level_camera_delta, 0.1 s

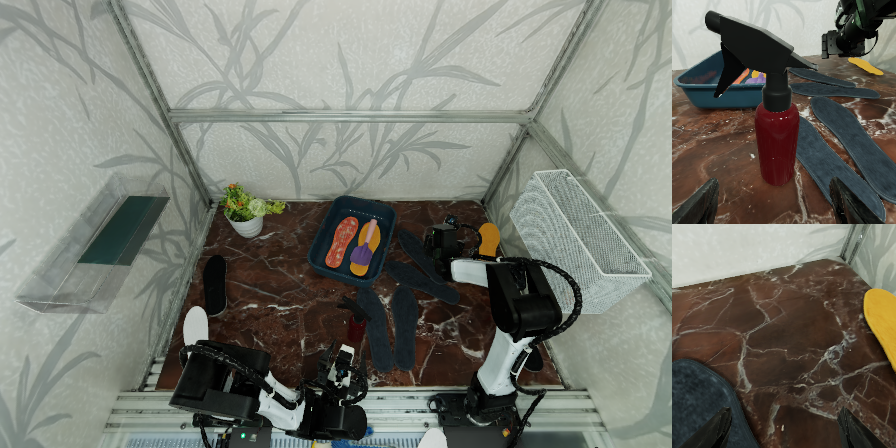R 365 814 596, 32 56 76, 93 -4 -35, 73. L 32 792 235, 32 18 93, 94 2 -33, 74. Camera 889, 0 77 64, 100 0 0

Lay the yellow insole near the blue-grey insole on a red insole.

R535483510521497498501 L500500500500500500501
